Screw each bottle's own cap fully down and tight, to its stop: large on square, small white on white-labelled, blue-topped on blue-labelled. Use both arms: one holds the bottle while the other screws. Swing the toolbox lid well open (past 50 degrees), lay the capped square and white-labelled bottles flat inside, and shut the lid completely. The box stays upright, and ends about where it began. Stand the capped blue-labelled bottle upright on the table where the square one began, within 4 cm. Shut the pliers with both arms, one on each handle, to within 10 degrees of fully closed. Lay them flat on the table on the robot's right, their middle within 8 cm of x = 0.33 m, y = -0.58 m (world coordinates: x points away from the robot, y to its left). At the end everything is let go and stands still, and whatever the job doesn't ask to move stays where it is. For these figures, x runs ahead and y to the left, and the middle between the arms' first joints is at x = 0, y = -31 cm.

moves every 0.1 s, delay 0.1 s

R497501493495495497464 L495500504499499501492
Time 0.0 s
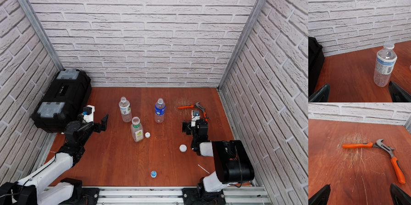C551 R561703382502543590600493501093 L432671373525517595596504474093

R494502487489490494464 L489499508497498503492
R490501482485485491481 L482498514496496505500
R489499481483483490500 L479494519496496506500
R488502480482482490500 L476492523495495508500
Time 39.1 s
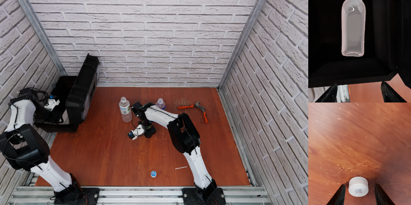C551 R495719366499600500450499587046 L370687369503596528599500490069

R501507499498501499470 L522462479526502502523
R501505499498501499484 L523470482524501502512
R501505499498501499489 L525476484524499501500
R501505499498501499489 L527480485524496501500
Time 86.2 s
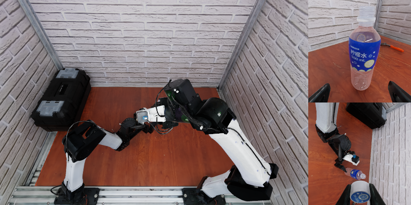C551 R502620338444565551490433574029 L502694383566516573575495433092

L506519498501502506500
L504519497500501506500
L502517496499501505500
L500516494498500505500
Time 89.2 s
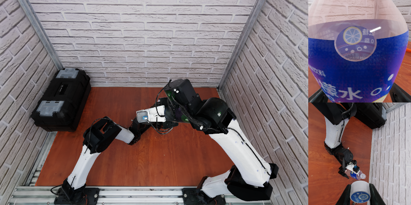C551 R502620338444565551490433574029 L515703395568513573573500432092

L504496505
L503495504501500498460
L503495503501500498460
L503495504501500498474
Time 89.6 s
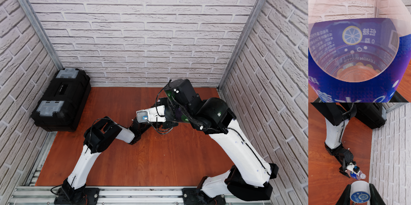C551 R502620338444565551490433574029 L516703396567513573573500432061

L503494504501500498487
L503494503501500498488
L502495502501500499488
L500486500
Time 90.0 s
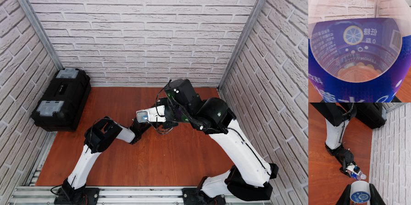C551 R502620338444565551490433574029 L516703397568512573573500432060

L498477498
L488463492505501505490
L479446486510501509490
L472438480515502513490
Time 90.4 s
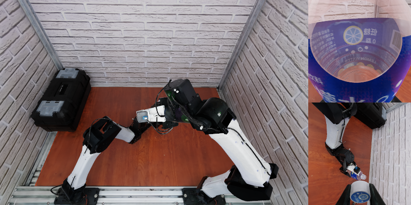C551 R502620338444565551490433574029 L514700394567516572573504431060

L469439479518502515490
L466448477518501517490
L464456473517501520490
L464456470518501520490
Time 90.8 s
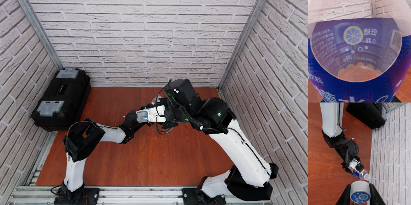C551 R502620338444565551490433574029 L507684388567513573570522432060

L464452468519501520490
L463451468519500519490
L462454467519499520490
L462457467518499520490
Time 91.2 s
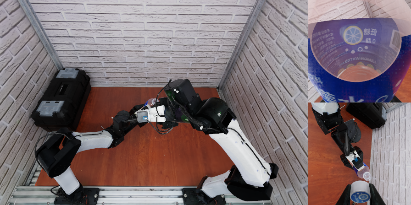C551 R502620338444565551490433574029 L495666377566510575562549439060

L462460466517498521490
L463462466517498521490
L463465465516499522490
L474483475510499517490
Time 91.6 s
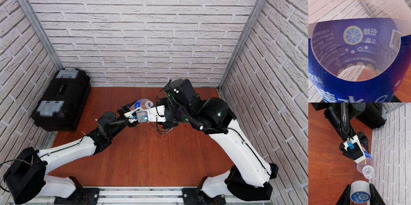C551 R502620338444565551490433574029 L486652369564505577555567450060

L485500486505499513490
L494515495500499509490
L496517498498499507490
L497512497498500504490
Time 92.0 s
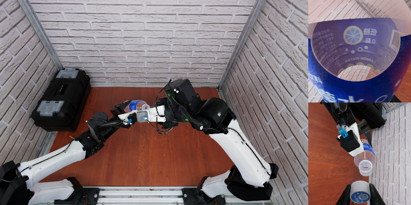C551 R502620338444565551490433574029 L481647365562506578548576456060

L497508497
L497505497
L498500497
L498496498
